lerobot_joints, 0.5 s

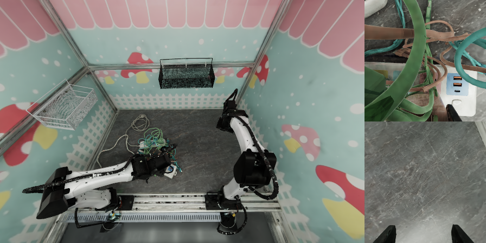R joints -4 97 88 -58 8 19, 393 -357 177, 37 -17 -91, -42 -91 0, 57. L joints -66 82 55 -44 -18 -39, 176 52 90, 41 -13 -90, -37 -93 -4, 40. Camera -58 -76 795, 63 0 -77, -1 -100 0
{"right_j1.pos": -3.9, "right_j2.pos": 96.6, "right_j3.pos": 88.1, "right_j4.pos": -58.4, "right_j5.pos": 8.3, "right_j6.pos": 18.6, "right_grip.pos": 61, "left_j1.pos": -65.7, "left_j2.pos": 82.5, "left_j3.pos": 54.6, "left_j4.pos": -43.7, "left_j5.pos": -17.6, "left_j6.pos": -39.1, "left_grip.pos": 43}

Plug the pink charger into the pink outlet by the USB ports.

{"right_j1.pos": -3.9, "right_j2.pos": 96.6, "right_j3.pos": 88.1, "right_j4.pos": -58.4, "right_j5.pos": 8.3, "right_j6.pos": 18.6, "right_grip.pos": 62, "left_j1.pos": -64.0, "left_j2.pos": 84.5, "left_j3.pos": 56.1, "left_j4.pos": -41.5, "left_j5.pos": -14.8, "left_j6.pos": -36.4, "left_grip.pos": 0}
